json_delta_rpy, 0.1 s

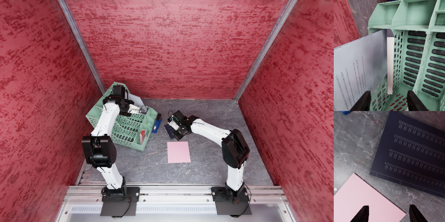R 344 -28 82, 27 16 -95, 69 -72 8, 50. L 457 289 209, 52 -14 -84, -81 23 -54, 45. Camera -120 64 894, 64 -1 -77, 0 -100 1

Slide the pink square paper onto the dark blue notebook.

{"right": {"position": {"x": -0.6, "y": 2.7, "z": -3.0}, "rotation": {"roll": -2.8, "pitch": 2.2, "yaw": 10.0}}, "left": {"grip": 0.52}}
